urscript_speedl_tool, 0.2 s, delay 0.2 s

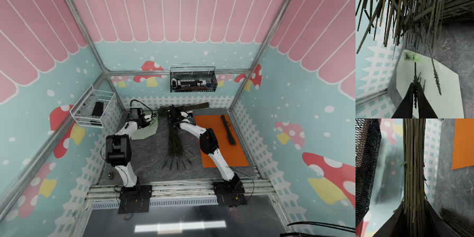R 60 685 691, 48 18 86, 14 95 -27, 38. L -237 751 619, 24 69 69, 41 57 -71, 6. Camera 884, 1 76 65, 100 -2 0

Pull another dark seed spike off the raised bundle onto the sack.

speedl(in_tool([0.002, -0.001, 0.007, 0.00, 0.00, 0.00]), a=5) # right
rq_move(255) # right
speedl(in_tool([-0.061, -0.023, -0.009, 0.04, -0.06, -0.02]), a=5) # left
rq_move(255) # left
